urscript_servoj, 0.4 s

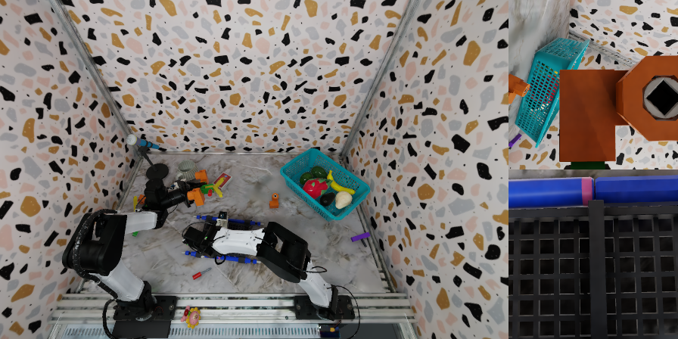R joints 68 123 86 -44 30 74, 235 61 30, 51 -6 -86, -13 -99 -1, 29. L joints -4 98 40 45 50 -105, 402 145 172, 57 -81 -14, 42 14 90, 16. Camera -114 -55 889, 64 -1 -76, 0 -100 1
servoj([1.1892, 2.1471, 1.4971, -0.7714, 0.5167, 1.2896]) # right
rq_move(185) # right
servoj([-0.0758, 1.7134, 0.6933, 0.7907, 0.8719, -1.8389]) # left
rq_move(216) # left

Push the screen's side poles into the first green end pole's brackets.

servoj([1.1899, 2.1469, 1.4758, -0.7491, 0.4984, 1.2732]) # right
rq_move(183) # right
rq_move(255) # left
